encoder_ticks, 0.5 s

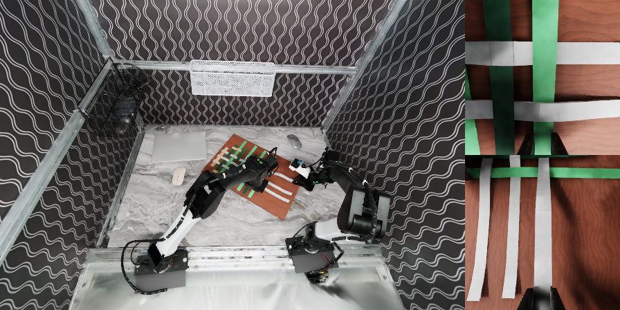R joints -21 80 45 -44 -33 -68, 270 -309 78, 35 45 -82, 77 -63 -2, 14. L joints -58 136 115 -58 -3 -19, 279 -117 27, 15 -12 -98, -62 -78 0, 14. Camera -142 83 885, 59 -11 -80, -12 -99 4
1811,2955,2564,1552,1669,1277,14,1387,3601,3359,1390,2009,1834,14

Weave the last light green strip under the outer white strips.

1793,2994,2529,1608,1666,1248,9,1388,3601,3359,1390,2009,1834,7
